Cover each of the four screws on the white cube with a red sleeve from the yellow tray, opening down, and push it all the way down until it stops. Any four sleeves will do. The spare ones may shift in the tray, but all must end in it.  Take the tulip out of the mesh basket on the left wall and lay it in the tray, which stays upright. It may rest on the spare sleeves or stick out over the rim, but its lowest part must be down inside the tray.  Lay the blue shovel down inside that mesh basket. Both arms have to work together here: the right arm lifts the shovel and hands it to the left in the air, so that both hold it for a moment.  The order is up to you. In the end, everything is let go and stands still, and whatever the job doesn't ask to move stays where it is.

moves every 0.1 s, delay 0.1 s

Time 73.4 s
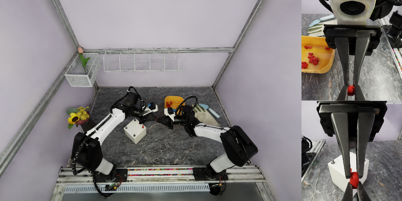C551 R508667344401513503503503600008 L506667348587550497499496400008

R500499498 L500497500501500499495
R500499498 L501497500501501499506
R500499498 L501497500
R500499498 L500497500
R500499498 L500497500
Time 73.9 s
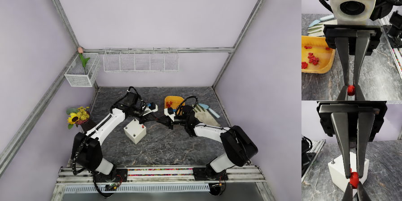C551 R508667344401513503503503600008 L506667348587549497499497400008

R500499498 L501497500
R500499498 L501498500
R500499498 L501498500
R500499498 L501498500
R500499498 L501498500
L501498500
L501498501
L501498501
L500498501
L500498501
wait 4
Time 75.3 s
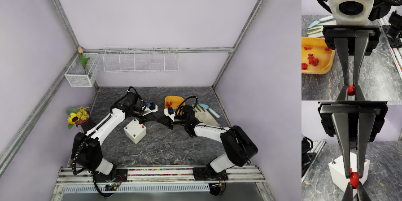C551 R508667344401512502503503600008 L506667347587549497498497400008

R500500499500500500514
R500500499499500500513
R500501500499501500508
R501501504 L499504500
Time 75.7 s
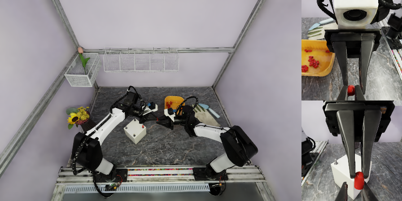C551 R508666343401512500500502600021 L507665348588547496497498400008

R501502504 L499505500499498502500
R501502504 L499505500499498502500
R505503504 L498505501499498502500
R508503503 L498505500499498502500
